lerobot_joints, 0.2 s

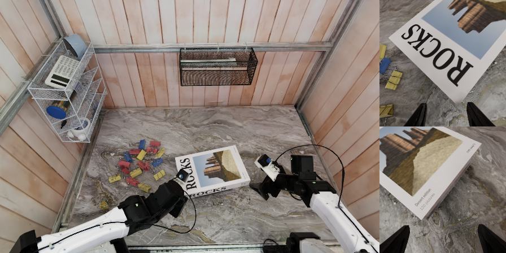R joints -2 57 31 -28 -34 -40, 254 -216 112, 50 55 -67, 75 -66 1, 88. L joints -57 57 35 -28 -18 -13, 193 96 126, 59 -37 -72, -59 -81 -7, 49. Camera -118 60 886, 64 -1 -77, -3 -100 -1
{"right_j1.pos": -1.5, "right_j2.pos": 57.3, "right_j3.pos": 31.3, "right_j4.pos": -27.7, "right_j5.pos": -34.1, "right_j6.pos": -39.5, "right_grip.pos": 99, "left_j1.pos": -57.2, "left_j2.pos": 57.0, "left_j3.pos": 35.4, "left_j4.pos": -27.5, "left_j5.pos": -18.0, "left_j6.pos": -13.2, "left_grip.pos": 55}

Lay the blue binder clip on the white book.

{"right_j1.pos": -7.9, "right_j2.pos": 52.0, "right_j3.pos": 33.5, "right_j4.pos": -34.8, "right_j5.pos": -29.5, "right_j6.pos": -35.6, "right_grip.pos": 100, "left_j1.pos": -53.6, "left_j2.pos": 58.3, "left_j3.pos": 45.7, "left_j4.pos": -43.0, "left_j5.pos": -14.9, "left_j6.pos": -8.9, "left_grip.pos": 55}
